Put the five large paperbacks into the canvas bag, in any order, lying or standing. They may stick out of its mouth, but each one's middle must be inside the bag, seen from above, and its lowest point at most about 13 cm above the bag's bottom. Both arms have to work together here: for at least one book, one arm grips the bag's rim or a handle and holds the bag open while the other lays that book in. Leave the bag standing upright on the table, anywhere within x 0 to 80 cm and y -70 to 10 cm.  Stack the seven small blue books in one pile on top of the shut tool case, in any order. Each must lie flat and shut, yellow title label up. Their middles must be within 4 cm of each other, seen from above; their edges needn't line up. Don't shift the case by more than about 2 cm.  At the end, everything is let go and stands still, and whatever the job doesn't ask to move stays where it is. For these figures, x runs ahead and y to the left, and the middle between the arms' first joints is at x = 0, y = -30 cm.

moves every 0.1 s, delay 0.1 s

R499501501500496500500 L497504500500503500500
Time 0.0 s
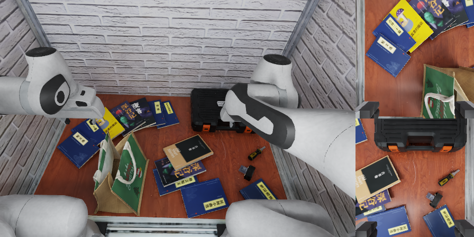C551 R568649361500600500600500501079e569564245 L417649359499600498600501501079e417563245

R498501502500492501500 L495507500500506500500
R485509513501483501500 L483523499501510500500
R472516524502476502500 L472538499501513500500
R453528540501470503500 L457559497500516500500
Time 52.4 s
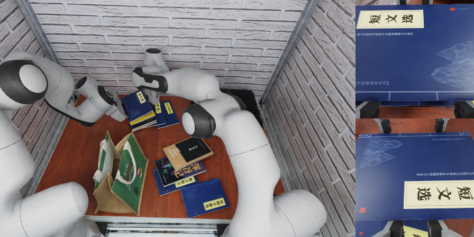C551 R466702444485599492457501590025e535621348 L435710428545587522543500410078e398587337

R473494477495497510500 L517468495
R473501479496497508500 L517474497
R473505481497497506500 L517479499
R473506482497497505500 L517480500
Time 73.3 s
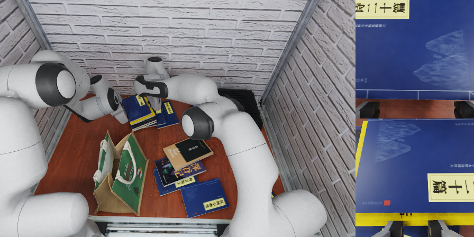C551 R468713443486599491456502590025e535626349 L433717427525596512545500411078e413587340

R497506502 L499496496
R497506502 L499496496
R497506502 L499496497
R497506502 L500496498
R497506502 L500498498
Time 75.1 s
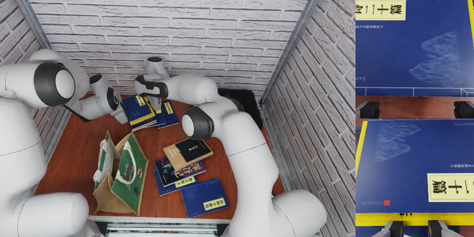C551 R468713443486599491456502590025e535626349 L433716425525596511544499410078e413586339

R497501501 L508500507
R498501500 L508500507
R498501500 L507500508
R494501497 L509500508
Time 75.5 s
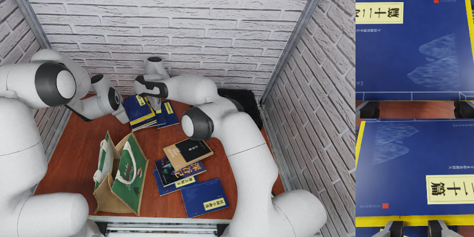C551 R468713443486599491456502590025e535626350 L435715426525596511545499410078e414586339

R489500494 L511499509501501499500
R486500492 L513498510
R483500490 L516497511
R480500488499499502500 L520495512
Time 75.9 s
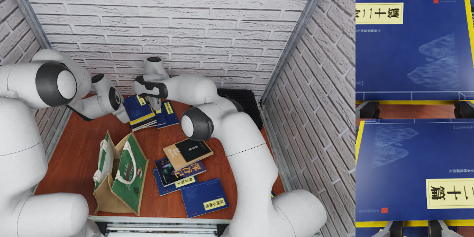C551 R467713443487599492456501590025e534626349 L435715426524596511545499410078e414586339

R476499487 L523494513502502498500
R477499487 L524494513502502498500
R477499487 L524494513502502498500
R477496485498499504500 L524491511502502497500
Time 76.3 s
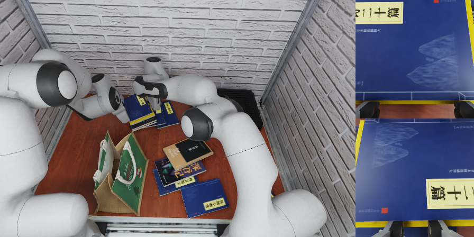C551 R467713443487599492456501590025e534626349 L435715426524597511544499410078e414586339

R477493483497499505500 L524488510503502497500
R477487480497499506500 L524481506503501496500
R477480477496499507500 L524475503503502496500
R478473473495499508500 L524469499503502496500
R478467469494499509500 L525466495503502495500
R480463467493499510500 L527466493503502495500
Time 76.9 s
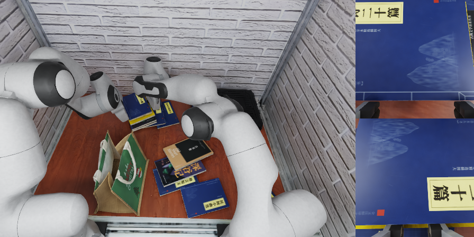C551 R466711443486599493456500590025e535625349 L434711426524596511544500410078e414584337

R481463466493499510500 L528468492502502494500
R482466467493499510500 L528474493502501494500
R482470469493498510500 L529480495502501494500
R482476472494498509500 L529487497502501494500
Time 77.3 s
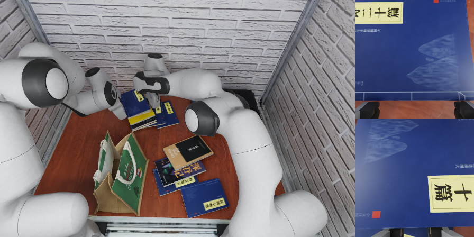C551 R466705441482598491457501590025e537619349 L434704423524596512544500410078e414579332

R482481474495498508500 L529492500502501494500
R481483476496498507500 L528494502502501494500
R481484477496498507500 L528495503502501494500
R481483478496498507500 L528495503502501494500
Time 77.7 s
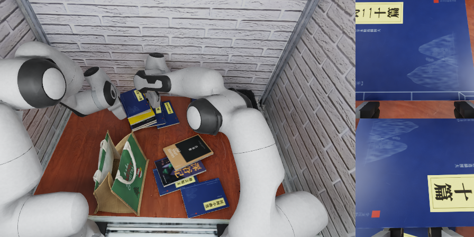C551 R466704439480597489457501590025e538616349 L434703422524596512544500410078e414577331

R481483478496498507500 L528495504502501494500
R481483479496498507500 L528494504502501494500
R481482479496498507500 L528494504502501494500
R485480478496499507500 L532495504502502494500
R489477478496499507500 L535495504502502495500
R500472477496501507500 L546494504502504495500
R510468476496502508500 L555493504502505495500
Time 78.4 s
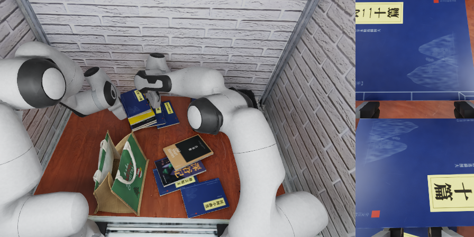C551 R467704439480597489457501590025e539615349 L435703422524596512544500410078e414577331

R520464475497503508500 L565491504502507496500
R527461474497504508500 L572489504501508497500
R518466474498503507500 L563491503501507497500
R519468472498503507500 L564489502501508497500
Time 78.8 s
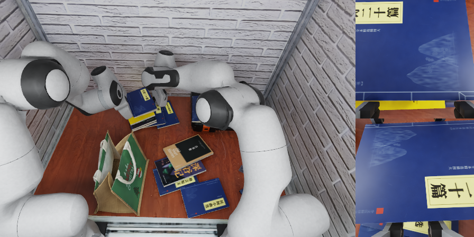C551 R477700439477597489462502592025e545607348 L445701422525596512541500409078e417577331

R519471472498504507500 L564487501501509498500
R509477473498503507500 L554488502500508498500
R514477474498503507500 L559486502500509498500
R518477474499504507500 L563484502500509498500
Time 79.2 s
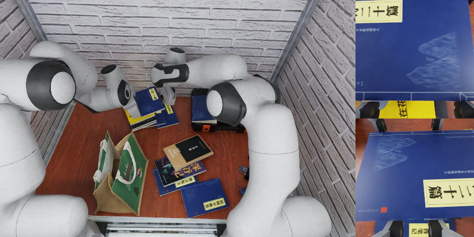C551 R487695437475596490466501594025e551598345 L454699422526596511537501407078e421577330

R510479476499503506500 L555486502501508498500
R515479475499504506500 L560485501501509498500
R518478475499504507500 L563485501501509499500
R509481476499503507500 L555487501500508499500
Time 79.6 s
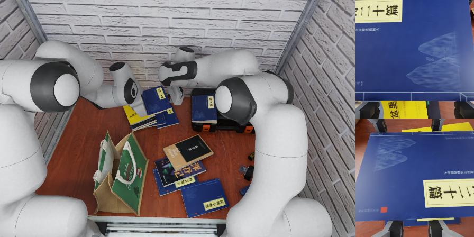C551 R497692436474596491470501595025e556592342 L463697422525596509532501405078e424577330

R514481476499504507500 L561487501500509498500
R518481476499505506500 L565488501501509498500
R524483476499505506500 L571489501501510498500
R529483476500506506500 L576491500501511499500
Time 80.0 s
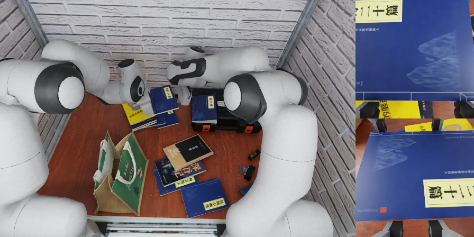C551 R507690434472596491475502597025e561587339 L473693422524597508527501404078e427577330

R532485477500506507500 L579495500500511499500
R532486477500507507500 L580499501500511498500
R531487477500507506500 L580503502500511498500
R530487478500507506500 L579506503499511498500
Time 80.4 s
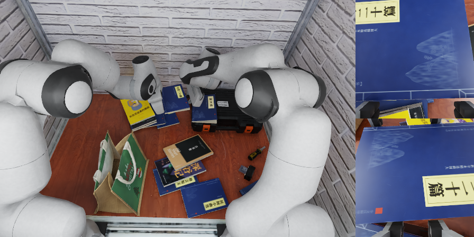C551 R522690432470595493482502598025e566583336 L487690422523597506520502402078e432578330

R529487478501507506500 L579508503499511498500
R529486479501507506500 L579508503499511498500
R529486479501507506500 L580508503500511497500
R527486480501506505500 L579508502500511497500
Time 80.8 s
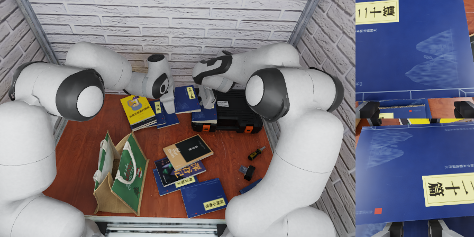C551 R535690430467594495488502599025e571580333 L499689422521598504513502401078e437581332

R514486482501505505500 L566508501499509497500
R509486483501504504500 L561508500499508497500
R504486484501504505500 L557508500499508497500
R502487485501503505500 L555507500500507497500
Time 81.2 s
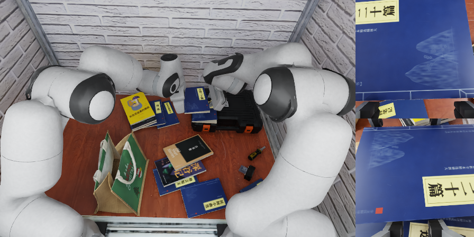C551 R548690428466594497495502600025e575578330 L512690423520598503506501400078e443586334

R500487485501503505500 L552507498500507496500
R498487486501502504500 L550507497499506496500
R495487487501502504500 L547506496499506496500
R492487487501502504500 L545506496499505496500
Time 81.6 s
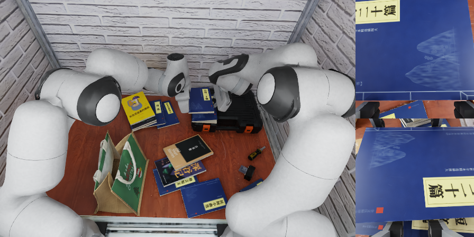C551 R554690427465594498498502600025e577577329 L518690424519598502503501400078e445589335

R492487487501502505500 L544506496500505496500
R491487488501501505500 L543506495500505496500
R491488488501501504500 L543506495499505496500
R490488488501501504500 L543507494499505496500
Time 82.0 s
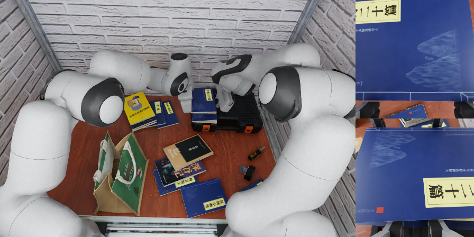C551 R557690427465594498500502600025e578577329 L521690424519598502501502400078e447591336

R488488488501501504500 L540507494499504496500
R485487489501500504500 L537506494499504495500
R483487489501500504500 L535506494499504495500
R482487489501500504500 L534505494499504495500
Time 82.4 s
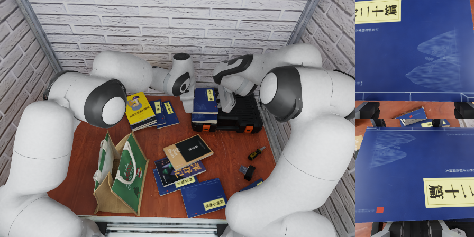C551 R559690427465594498501502600025e578577329 L523690424519598502501501400078e448592337

R482487489501500504500 L533505494499504495500
R482487489501500504500 L533505493499504495500
R482487489501500504500 L533505493499504495500
R482487489501500504500 L533505493499504495500
R482491489501500504500 L534509493499504495500
R483495488501500504500 L535513492499504495500
R485503487501500504500 L537521491499504495500
R486511486501500505500 L538529491500504495500
R486515488501500505500 L538531492500503495500
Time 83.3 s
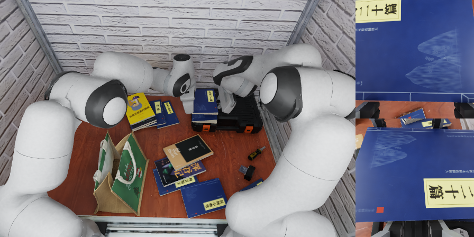C551 R559691426465594499500502600025e578577329 L523692424518598500500500400078e448593337

R486516490501500505500 L538530494501503494500
R485513492501500505500 L537524496501503494500
R484509494501500505500 L536518498502503494500
R483503494501500504500 L535511498502503494500
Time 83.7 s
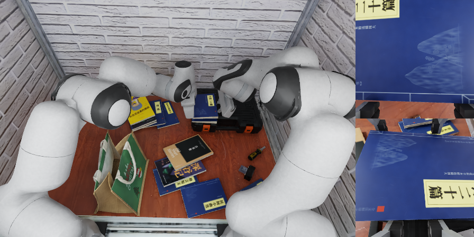C551 R560697424465594499501501600025e579578330 L524700422518598499500499400078e450596339

R483499494501500504500 L534507498502503494500
R489499495501500504500 L525503500502502494500
R494500495501500504500 L519502501502502495500
R498501496501500504500 L513501502502502495500
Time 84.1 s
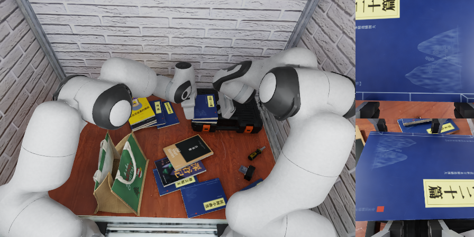C551 R560699425465594500501501600025e579579331 L524701422518598499500499400078e450597339

R498501495500500504500 L513501502501502495500
R501501496500500503500 L509501503501502496500
R504501496500501503500 L505500504501502496500
R506500496501501503500 L502500504501502496500
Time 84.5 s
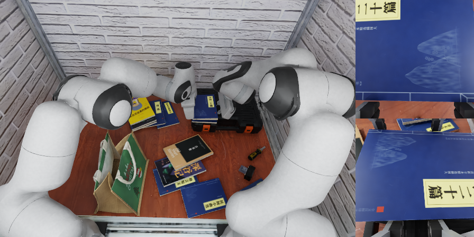C551 R560700425465594500501501600025e579579332 L524701422518598499500499400078e450597339

R508501496 L500499505501502496500
R510501495 L497499506501502496500
R512501494 L495498506501502496500
R512501494 L495499505501502497500
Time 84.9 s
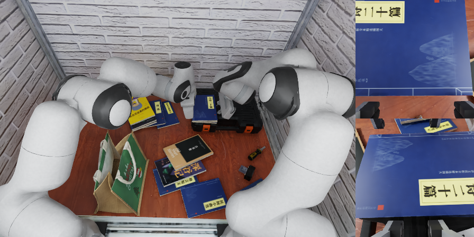C551 R561700425464593501502500600025e580580332 L523700423518598499500500400078e450597339

R510500494 L497499502500502497500
R507500494 L500500500500502497500
R505499493 L501500499500502497500
R504499493 L501500499500502497500
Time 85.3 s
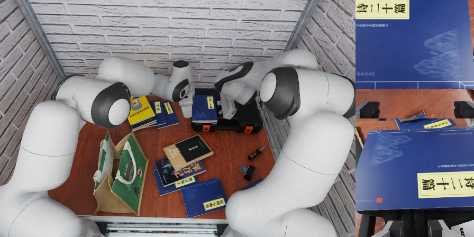C551 R563701426464593501502500600025e580580332 L522700424518598500500500400078e449597339

R504498493 L501500499500502497500
R504498493 L501500499500502497500
R504498493 L502500499500502497500
R504499492 L502500498500501497500
R502498492 L503500498500500497500
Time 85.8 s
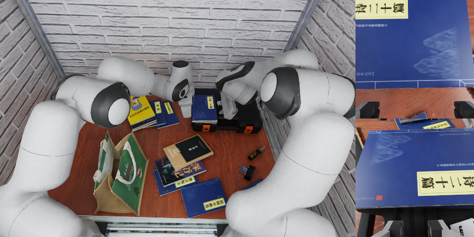C551 R564701426463593502502499600025e581580332 L521700424518598500498500400078e449597340

R500498493 L502500498
R499496495
R499495497
R499495498
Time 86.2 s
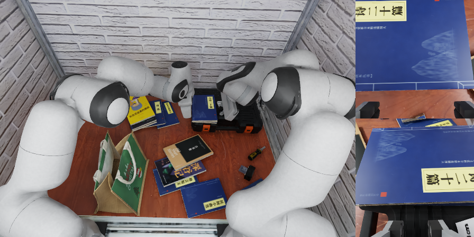C551 R564702424462592501502500600025e581580332 L522700424520598500498500400078e448597340

R499496498
R500497499
hold
hold
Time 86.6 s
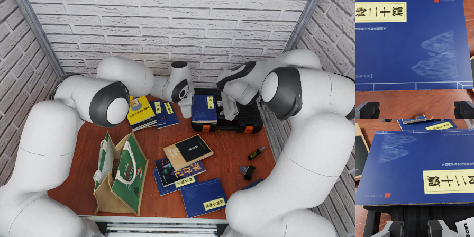C551 R564700424462593501502500600025e581579331 L522700424521598500498500400078e448596339

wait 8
R500496501 L500494500
R500490501 L499488500
R501476500499503499500 L497469500
R501462499499505498500 L495451499
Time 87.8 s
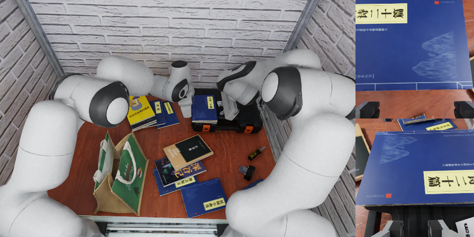C551 R564699424462593501502500600025e580578330 L522699424521598500498501400078e448595339

R490466476499512496500 L485436487498496502500
R478476452499517494500 L476427475496492505500
R467489427498521492495 L459436454494484509496
R461497413498523491495 L445449437492478512500
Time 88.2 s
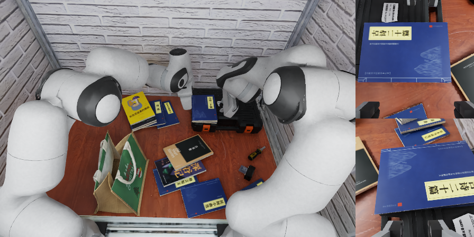C551 R562692421463593503510501599025e578574325 L521685424521598501500501400078e446589335

R460498407499525490494 L435462426492474514495
R462496407499525490500 L429469422492471514500
R463495409500526490500 L428470421492470515500
R464494411500526490500 L430468421493470515500
